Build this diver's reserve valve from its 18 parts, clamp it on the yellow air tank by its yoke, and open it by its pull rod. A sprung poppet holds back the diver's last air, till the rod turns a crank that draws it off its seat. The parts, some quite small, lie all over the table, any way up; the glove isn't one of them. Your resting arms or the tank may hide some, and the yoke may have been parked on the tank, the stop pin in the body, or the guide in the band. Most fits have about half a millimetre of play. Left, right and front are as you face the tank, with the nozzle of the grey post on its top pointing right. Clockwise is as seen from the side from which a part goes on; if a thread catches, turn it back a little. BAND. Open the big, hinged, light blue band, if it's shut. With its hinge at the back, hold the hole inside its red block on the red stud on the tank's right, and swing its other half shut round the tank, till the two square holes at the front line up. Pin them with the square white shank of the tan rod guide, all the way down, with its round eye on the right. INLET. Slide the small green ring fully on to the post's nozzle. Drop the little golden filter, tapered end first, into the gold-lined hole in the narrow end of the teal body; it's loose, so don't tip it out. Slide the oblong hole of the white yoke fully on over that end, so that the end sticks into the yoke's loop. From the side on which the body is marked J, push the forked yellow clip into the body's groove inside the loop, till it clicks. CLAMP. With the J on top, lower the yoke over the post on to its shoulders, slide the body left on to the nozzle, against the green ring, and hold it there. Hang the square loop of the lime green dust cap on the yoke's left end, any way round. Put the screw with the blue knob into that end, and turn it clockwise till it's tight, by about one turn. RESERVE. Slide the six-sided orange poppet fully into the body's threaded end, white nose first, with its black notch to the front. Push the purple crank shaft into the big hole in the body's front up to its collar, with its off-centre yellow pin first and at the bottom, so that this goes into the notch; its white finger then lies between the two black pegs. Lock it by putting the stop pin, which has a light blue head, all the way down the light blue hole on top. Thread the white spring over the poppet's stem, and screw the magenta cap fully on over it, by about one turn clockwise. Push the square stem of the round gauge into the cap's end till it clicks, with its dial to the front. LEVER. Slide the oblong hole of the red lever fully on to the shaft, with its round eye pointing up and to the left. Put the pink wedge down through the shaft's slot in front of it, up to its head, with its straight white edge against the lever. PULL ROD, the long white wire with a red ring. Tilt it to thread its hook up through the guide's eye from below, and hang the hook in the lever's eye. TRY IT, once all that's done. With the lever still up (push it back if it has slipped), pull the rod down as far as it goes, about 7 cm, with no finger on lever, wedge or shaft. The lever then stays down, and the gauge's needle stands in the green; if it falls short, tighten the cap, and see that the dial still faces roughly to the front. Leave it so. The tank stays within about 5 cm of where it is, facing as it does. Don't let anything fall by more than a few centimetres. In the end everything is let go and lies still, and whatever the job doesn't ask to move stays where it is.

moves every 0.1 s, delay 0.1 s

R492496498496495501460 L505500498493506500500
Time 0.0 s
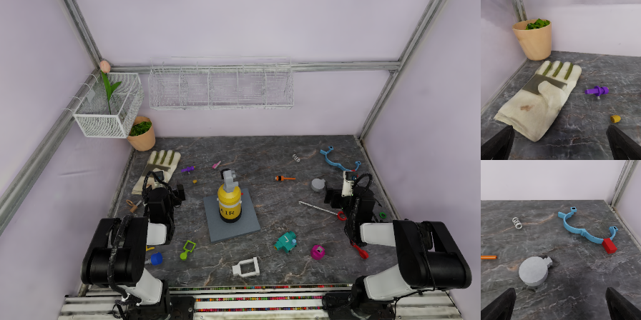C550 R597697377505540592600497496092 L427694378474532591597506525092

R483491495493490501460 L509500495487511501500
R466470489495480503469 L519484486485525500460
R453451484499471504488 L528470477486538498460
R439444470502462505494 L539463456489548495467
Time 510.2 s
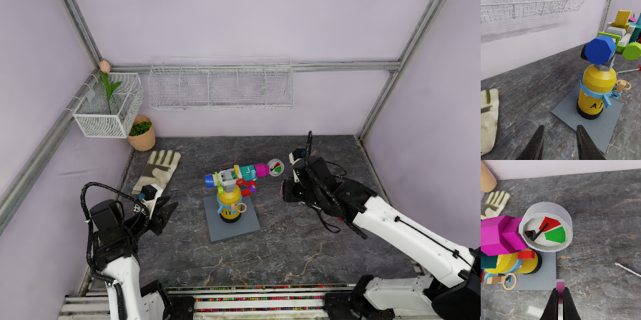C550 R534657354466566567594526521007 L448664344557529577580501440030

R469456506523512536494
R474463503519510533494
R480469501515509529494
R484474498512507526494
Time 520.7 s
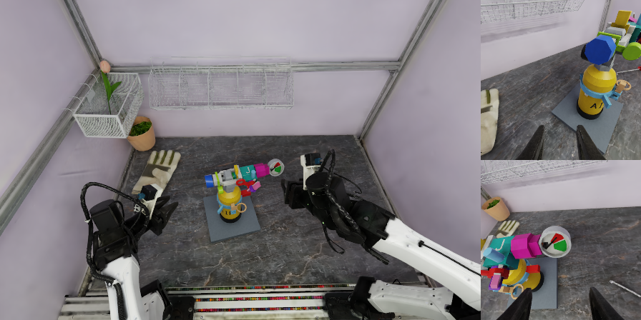C550 R541648351472552581596517522059 L448664344557529577580501440030

R568555505460488451500
R564562505455488459500
R559564505453489467500
R557565503452491476500
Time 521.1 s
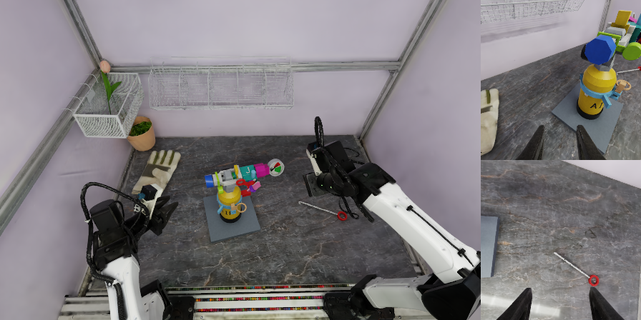C550 R563660359501584555595481526059 L448664344557529577580501440030

R554564501452492483500
R553564495452493490500
R553563490453494496500
R549560484456495501500
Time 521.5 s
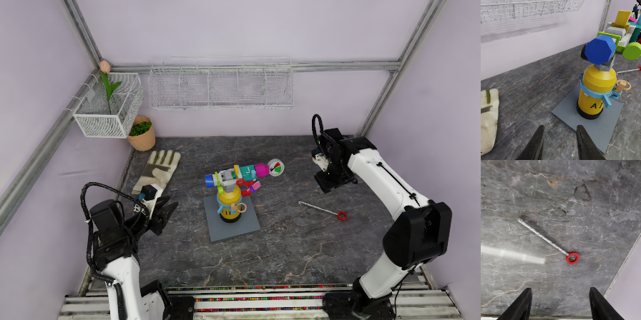C550 R582680365516598512591480538059 L448664344557529577580501440030

R545557481460497505500
R534550478468498506500
R526545477474499506500
R515534476480499505500
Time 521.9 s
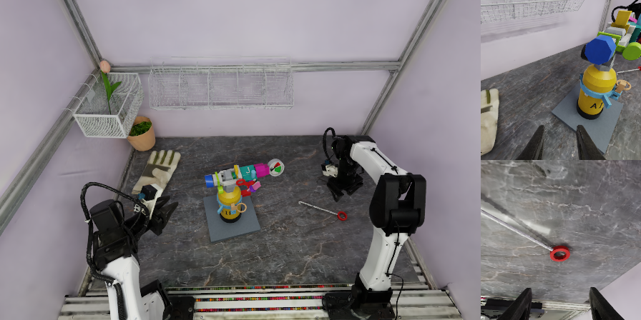C550 R599699364514597479591496540059 L448664344557529577580501440030

R509528476484499504500
R503519478487499503500
R500513480489500502500
R499509483491500501500
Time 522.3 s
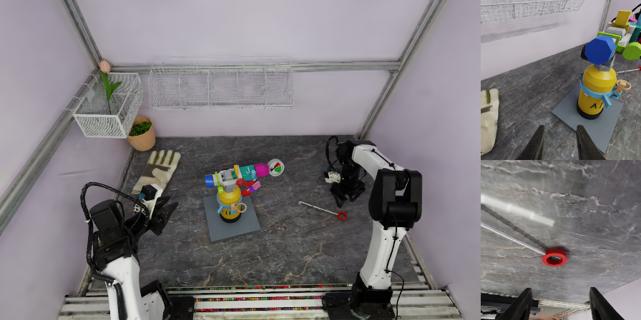C550 R602705362512595470591502542059 L448664344557529577580501440030

R499508484491501501500
R499508484491501501500
R499508483491501501500
R499507484492501501500
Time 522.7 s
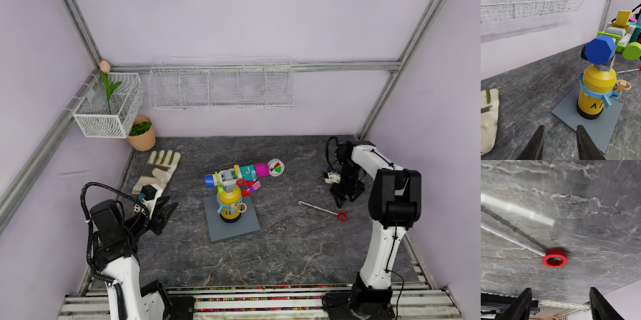C550 R602706362512594469591502542059 L448664344557529577580501440030

R499503487494501501500
R499500492496500500500
R499499496
R499499498
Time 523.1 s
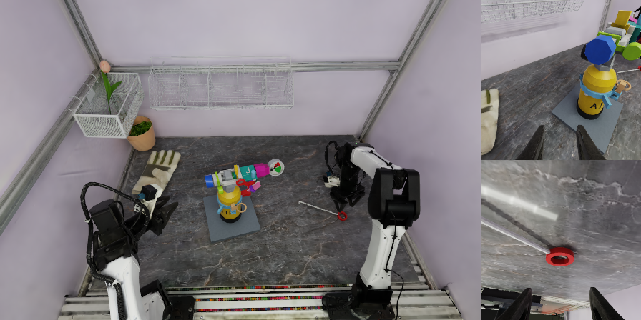C550 R602707358511593464591505541059 L448664344557529577580501440030

hold
hold
hold
hold
